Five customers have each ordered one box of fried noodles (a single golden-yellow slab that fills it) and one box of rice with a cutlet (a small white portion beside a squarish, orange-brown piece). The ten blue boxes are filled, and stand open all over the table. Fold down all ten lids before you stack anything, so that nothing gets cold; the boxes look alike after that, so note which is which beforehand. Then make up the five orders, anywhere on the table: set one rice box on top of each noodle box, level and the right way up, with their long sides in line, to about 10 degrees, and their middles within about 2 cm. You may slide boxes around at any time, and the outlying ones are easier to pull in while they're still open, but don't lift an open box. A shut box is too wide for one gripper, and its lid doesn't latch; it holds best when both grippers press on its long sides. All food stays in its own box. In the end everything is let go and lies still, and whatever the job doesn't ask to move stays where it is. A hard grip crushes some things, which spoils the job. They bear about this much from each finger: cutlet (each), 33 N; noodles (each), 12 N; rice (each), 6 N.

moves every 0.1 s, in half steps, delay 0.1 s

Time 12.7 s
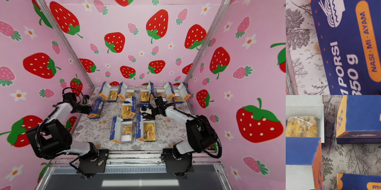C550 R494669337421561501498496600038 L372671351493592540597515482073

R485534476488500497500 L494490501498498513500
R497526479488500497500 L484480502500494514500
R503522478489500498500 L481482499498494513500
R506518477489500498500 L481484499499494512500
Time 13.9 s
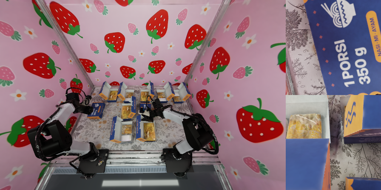C550 R491675334422562499499500600038 L372671351488592539596520481073

R501498496
hold
hold
hold
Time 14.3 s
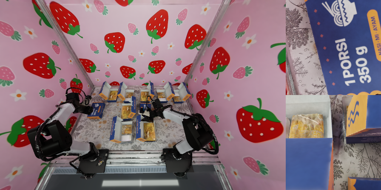C550 R491675333421562498498502600038 L372671351488592538596520481073

hold
hold
R501498503501500498463
R501500503501500498463
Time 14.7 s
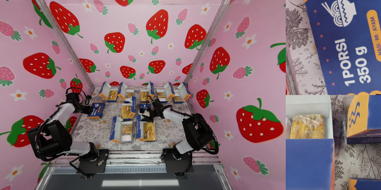C550 R491674333421562497498502600026 L372671351488592538596521481073

R499500502503500499486
hold
R499500497500498500500
R498500492500496500500
R497500479500490500499
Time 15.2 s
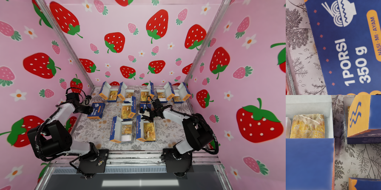C550 R491675333421562497497501600002 L372671351488592538596521481073

R497500465500484500499
R495500461500484500499
R494498458500482500499
R497498462500486500499
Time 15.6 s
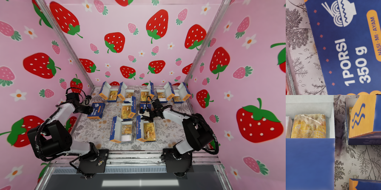C550 R491675332421562496495500600002 L372671351488592538596521481073

R499498466497488501499
R501498469497490501499
R502498472497490501499
R502498472497490501499
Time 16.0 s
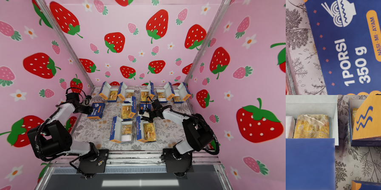C550 R490675332421562496494499600002 L372671351488592538596520481073

R502498472497490501499
R501498474497492501499
R502498479497494501499
R501498488
